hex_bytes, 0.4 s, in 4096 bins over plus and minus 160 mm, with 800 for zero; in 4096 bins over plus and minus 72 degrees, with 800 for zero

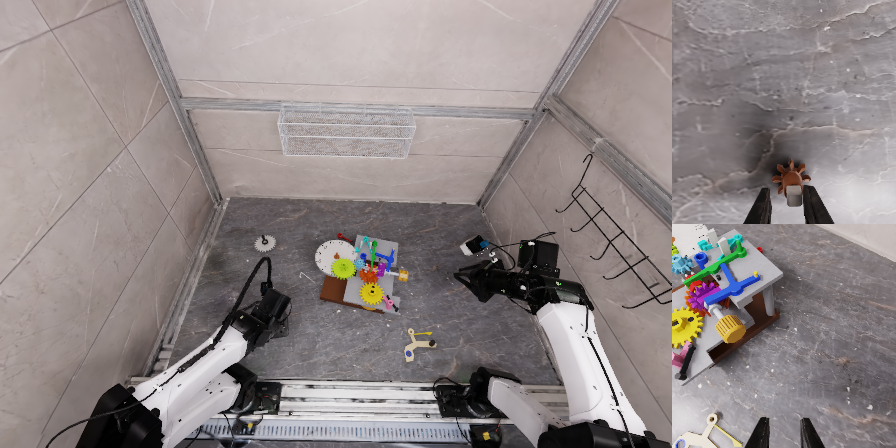R 352 626 373, -44 67 59, 80 -1 60, 20. L -161 805 304, -2 90 43, 99 -4 13, 21. Camera 849, 2 76 65, 100 -3 0

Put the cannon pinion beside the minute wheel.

800800800800800800CA77B37E988E83F7A4807C7C
